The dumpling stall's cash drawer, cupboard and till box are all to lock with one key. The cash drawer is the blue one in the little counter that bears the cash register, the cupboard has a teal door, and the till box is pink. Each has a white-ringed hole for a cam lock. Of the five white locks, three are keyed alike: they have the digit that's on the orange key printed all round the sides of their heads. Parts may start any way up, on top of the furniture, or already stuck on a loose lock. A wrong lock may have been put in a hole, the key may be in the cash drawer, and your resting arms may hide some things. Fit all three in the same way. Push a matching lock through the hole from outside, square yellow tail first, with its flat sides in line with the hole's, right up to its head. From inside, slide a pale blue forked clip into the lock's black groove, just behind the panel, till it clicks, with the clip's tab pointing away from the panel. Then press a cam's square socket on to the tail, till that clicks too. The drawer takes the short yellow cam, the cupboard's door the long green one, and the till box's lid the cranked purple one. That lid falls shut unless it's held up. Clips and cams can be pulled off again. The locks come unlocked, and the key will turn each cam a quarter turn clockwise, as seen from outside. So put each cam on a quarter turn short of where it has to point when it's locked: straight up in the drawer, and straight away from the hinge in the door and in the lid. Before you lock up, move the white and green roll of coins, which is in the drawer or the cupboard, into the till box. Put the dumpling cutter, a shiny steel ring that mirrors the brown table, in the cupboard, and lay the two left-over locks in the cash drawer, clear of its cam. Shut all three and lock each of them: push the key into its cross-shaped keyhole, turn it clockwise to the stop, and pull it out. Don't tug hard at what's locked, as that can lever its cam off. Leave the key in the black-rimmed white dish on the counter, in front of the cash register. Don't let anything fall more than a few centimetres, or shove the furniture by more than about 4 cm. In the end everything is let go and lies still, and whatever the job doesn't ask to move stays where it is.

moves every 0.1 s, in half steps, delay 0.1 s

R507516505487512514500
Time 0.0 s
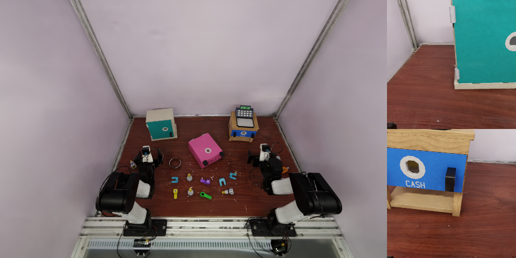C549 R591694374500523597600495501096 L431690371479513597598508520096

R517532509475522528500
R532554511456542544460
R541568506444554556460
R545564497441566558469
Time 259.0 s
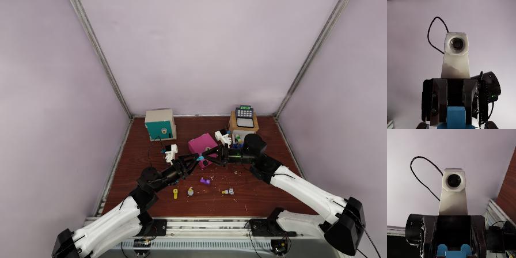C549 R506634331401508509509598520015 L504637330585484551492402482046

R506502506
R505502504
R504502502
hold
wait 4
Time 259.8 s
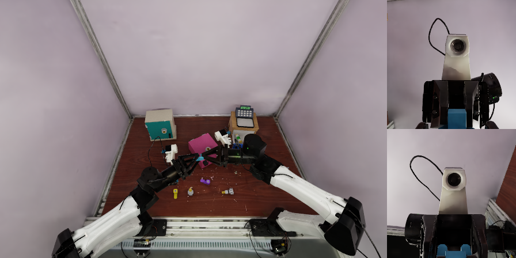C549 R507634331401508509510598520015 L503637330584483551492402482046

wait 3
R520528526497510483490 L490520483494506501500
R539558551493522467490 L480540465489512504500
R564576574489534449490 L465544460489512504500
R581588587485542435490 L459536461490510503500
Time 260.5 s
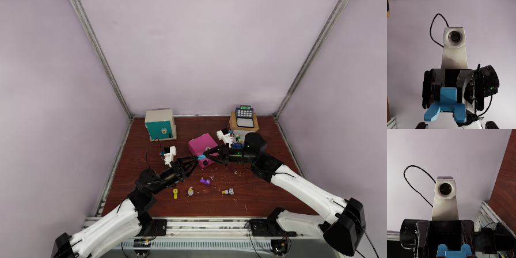C549 R511639337403517517520596517015 L500638325586484549492402482046

R593584589485542426490 L464528477492506502500
R605586585484540421490 L475528485492504502500
R617590578482536418490 L489524502493500504500
R626590570480532414490 L495512512495496503500
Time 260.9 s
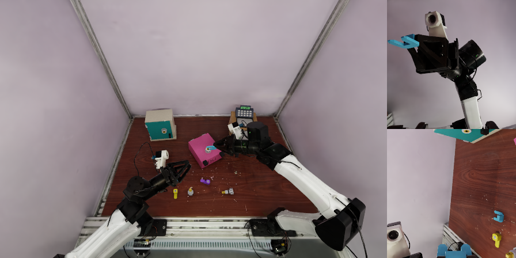C549 R526646354420547538553585505015 L494637322585480548489403479046

R633586561478526415490 L499510514495496503500
R637580552476520415490 L500508512495496503500
R642576545472512417490 L499506510
R643572539470506416490 L500502507
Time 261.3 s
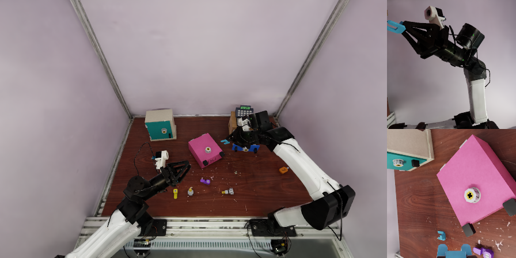C549 R545655368450575544580559490015 L494638322585482549491402481046

R644570532466500418490 L500500507
R643568523461494421490 L499500505
R636564516458488427490 L499498505
R629560511455484434490 L498496504
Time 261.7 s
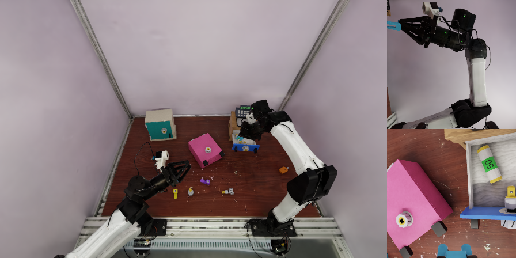C549 R566663379481592535595526483015 L494638323585483550491402482046

R601554503457482446490 L499496503
R578548499459480457490
R538546494470486471490
R509544492481492483490
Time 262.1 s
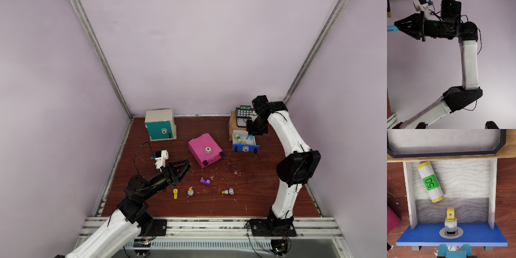C549 R578670385499598522599503488015 L494638323585483550491402482046

R484542484486496492490
R470542480490498494490
R471528482493498495490
R479514484494500497490
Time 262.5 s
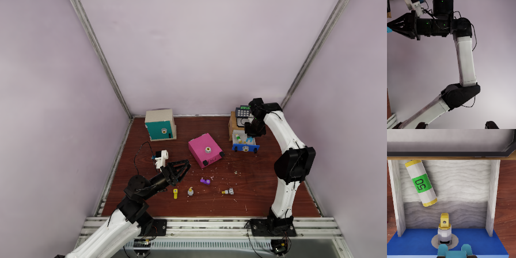C549 R575677384501598518600500492015 L494638323585483550491402482046

R496500489496504498490
R502498487496506498490
R503498485496506498490
R502498483494506497490
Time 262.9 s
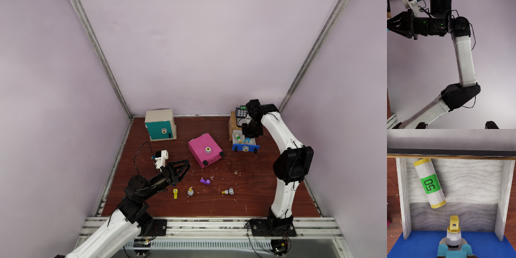C549 R574677385501598519600501491015 L494638323585483551491402482046

R502498483494504497490
R501496486
R498496489
R499494494
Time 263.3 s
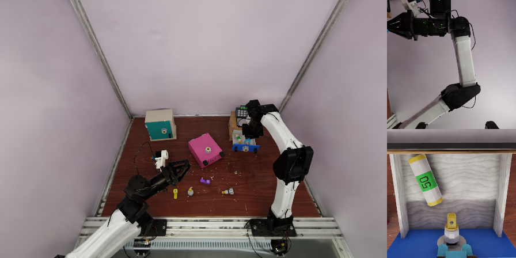C549 R575677383503599517599499489015 L494638323585483551491402482046

R498494497
R498494501
R499496503
R499496503
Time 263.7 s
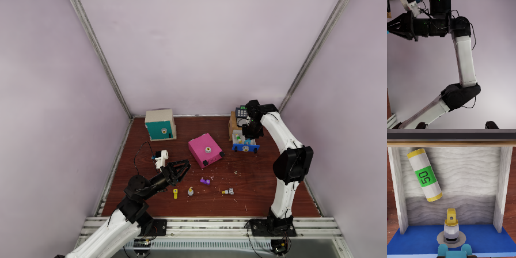C549 R575677383503599516599499489015 L494638323585483551491402482046

hold
hold
hold
hold
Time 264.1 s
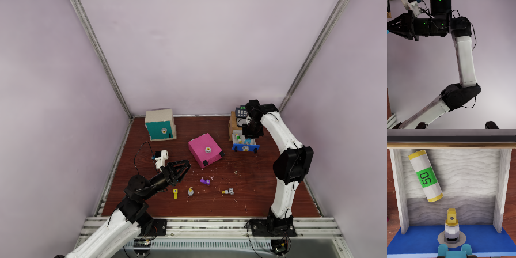C549 R575676383503599516599499489015 L494638323585483551491402482046

hold
R498504501503500501490
R496506500504498502490
R495510496
R494512494
R495514491
R494516494
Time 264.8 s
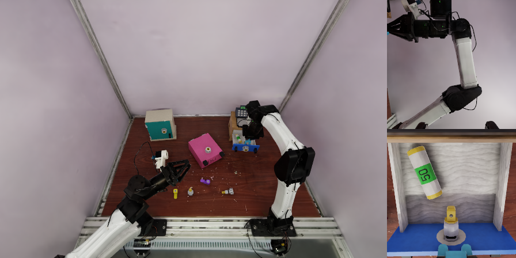C549 R575677381503599517599499490015 L494638323585483551491402482046

R495514496
R496510498
R496510498
R496510498
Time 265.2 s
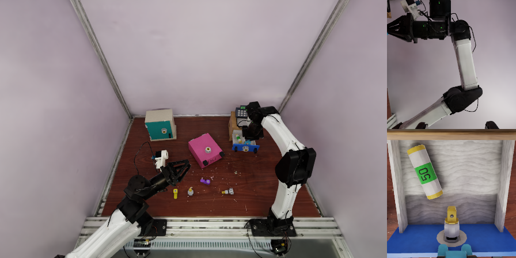C549 R575678381502598518599499490015 L494638323585483551491402482046

R495508496
R496508498
R496508498
R496504498
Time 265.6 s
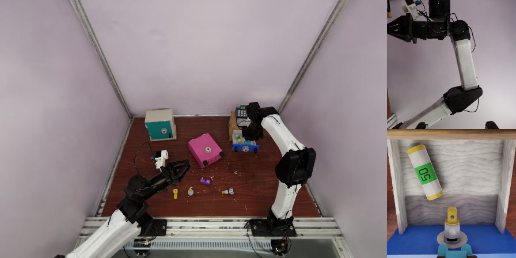C549 R574678381502598518599499490015 L494638323585483551491402482046

R496502498
hold
hold
R498502497
R498502497
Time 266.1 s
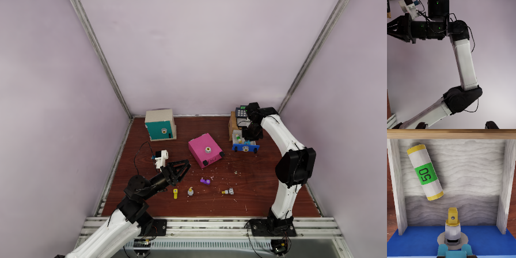C549 R574679381502598518599499490015 L494638323585483551491402482046

R498504497
R498506497
R498506497
R498504497
